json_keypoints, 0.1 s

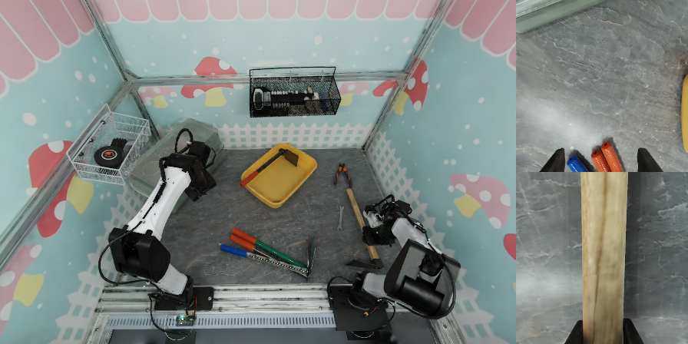R 201 -402 34, 20 2 -98, 2 -100 -2, 25. L 325 250 202, 26 5 -96, 64 -76 13, 53. Camera -122 42 882, 62 0 -78, -1 -100 0
{"right": {"points": [177.7, -404.5, 151.6, 200.8, -378.9, 34.5, 201.7, -424.2, 33.5]}, "left": {"points": [293.6, 244.0, 318.1, 348.2, 222.6, 207.3, 301.5, 277.6, 197.5]}}

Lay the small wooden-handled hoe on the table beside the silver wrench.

{"right": {"points": [179.6, -406.1, 142.2, 204.2, -394.7, 24.9, 204.3, -414.7, 24.7]}, "left": {"points": [293.5, 243.9, 318.0, 348.2, 222.5, 207.2, 301.5, 277.5, 197.4]}}
